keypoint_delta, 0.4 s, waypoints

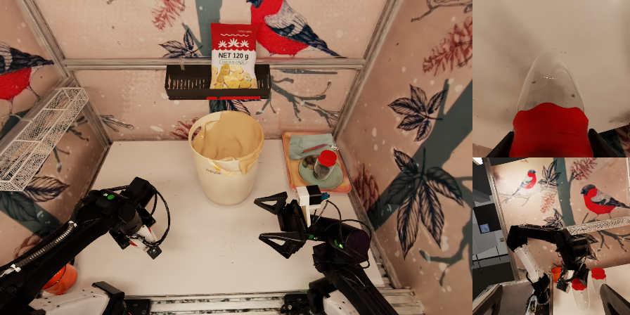R 65 478 246, -96 -29 2, -4 20 98, 93. L -305 711 317, -16 97 18, -68 3 -74, 66. Camera 841, 1 74 67, 100 -1 0

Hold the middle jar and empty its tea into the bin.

R500500500500498497501500506 L496503496520496521466503462
